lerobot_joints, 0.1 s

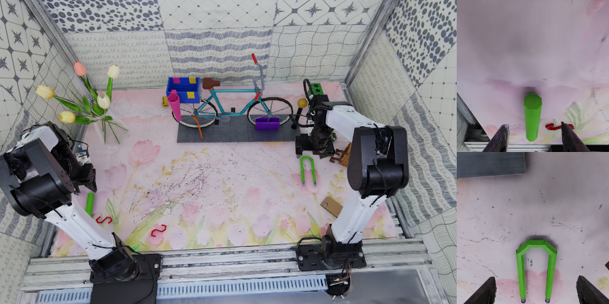R joints -2 106 72 -55 1 6, 336 -307 50, 0 0 -100, -10 -99 0, 73. L joints 29 111 76 -69 -7 22, 244 466 50, -27 -3 -96, 12 -99 0, 47. Camera -117 2 858, 51 -2 -86, -5 -100 -1
{"right_j1.pos": -1.7, "right_j2.pos": 105.7, "right_j3.pos": 72.4, "right_j4.pos": -55.3, "right_j5.pos": 0.5, "right_j6.pos": 5.6, "right_grip.pos": 83, "left_j1.pos": 29.1, "left_j2.pos": 110.5, "left_j3.pos": 76.1, "left_j4.pos": -68.9, "left_j5.pos": -6.6, "left_j6.pos": 22.4, "left_grip.pos": 54}

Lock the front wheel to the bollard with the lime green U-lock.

{"right_j1.pos": -1.8, "right_j2.pos": 106.5, "right_j3.pos": 69.5, "right_j4.pos": -51.7, "right_j5.pos": 0.4, "right_j6.pos": 5.3, "right_grip.pos": 83, "left_j1.pos": 29.2, "left_j2.pos": 111.0, "left_j3.pos": 73.1, "left_j4.pos": -64.6, "left_j5.pos": -7.0, "left_j6.pos": 23.9, "left_grip.pos": 55}
